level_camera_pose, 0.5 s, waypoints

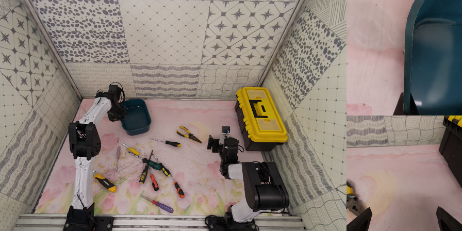R 256 821 513, 0 40 92, 100 3 -2, 92. L -292 847 655, 4 97 25, 94 -12 32, 4. Camera 902, 1 78 63, 100 -1 0
R564705378500540592600503498092 L427712414504597525594488532004

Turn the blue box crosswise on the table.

L427707414507596527594484532000
